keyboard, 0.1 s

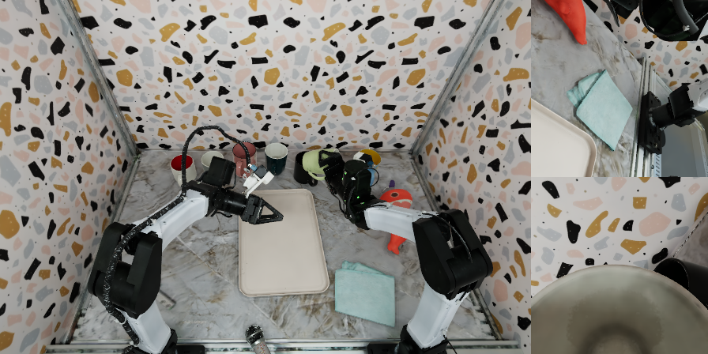R 201 690 636, -25 24 94, 40 91 -13, 81. L 35 664 424, 94 31 -11, 16 -74 -65, 56. Camera 882, 1 77 64, 100 -1 0

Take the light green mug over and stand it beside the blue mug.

R> d5 f3 w3 k1 q1 l3 x41 L> d1 f4 s12 i2 e3 j1 z3
